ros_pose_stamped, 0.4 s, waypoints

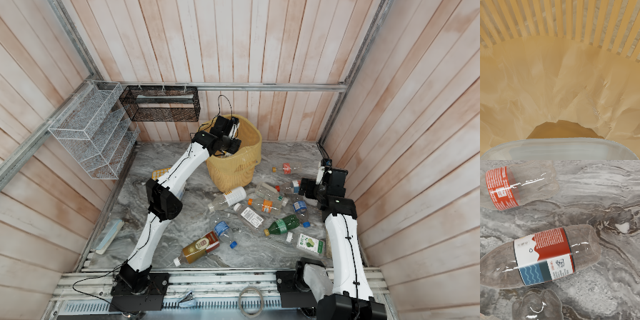R 291 -366 224, 72 -15 -68, -21 -98 0, 95. L 527 -37 221, 65 -30 -69, -47 -88 -6, 61. Camera -125 -57 882, 64 -2 -77, -2 -100 1
right_pose: {position: {x: 0.2908, y: -0.3660, z: 0.2237}, orientation: {x: 0.911, y: -0.096, z: 0.398, w: 0.040}}
right_gripper: {position: 0.0946}
left_pose: {position: {x: 0.5272, y: -0.0367, z: 0.2206}, orientation: {x: 0.890, y: -0.234, z: 0.385, w: 0.070}}
left_gripper: {position: 0.0607}

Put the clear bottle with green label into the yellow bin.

right_pose: {position: {x: 0.2907, y: -0.3659, z: 0.2236}, orientation: {x: 0.912, y: -0.095, z: 0.398, w: 0.040}}
left_pose: {position: {x: 0.5261, y: -0.0351, z: 0.2291}, orientation: {x: 0.887, y: -0.234, z: 0.391, w: 0.070}}
left_gripper: {position: 0.0819}
